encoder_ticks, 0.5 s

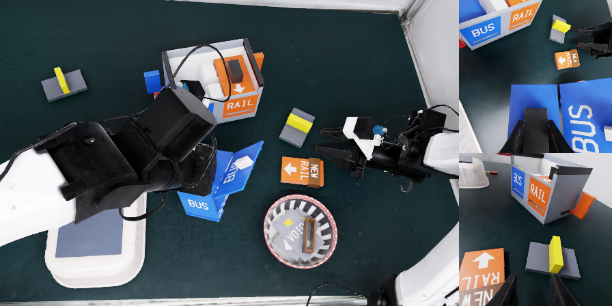R joints -22 112 46 -8 -73 -83, 344 -269 49, 43 85 -29, 90 -40 15, 34. L joints -55 87 69 -36 -3 -39, 240 -16 176, 38 -45 -81, -33 -88 34, 22. Camera 1 2 714, 43 -10 -90, -5 -99 9
1797,3324,2566,1961,1222,1101,34,1421,3035,2836,1635,2012,1606,22

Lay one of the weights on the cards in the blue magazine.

1778,3408,2609,2067,1194,1272,34,1421,3035,2836,1635,2012,1606,0
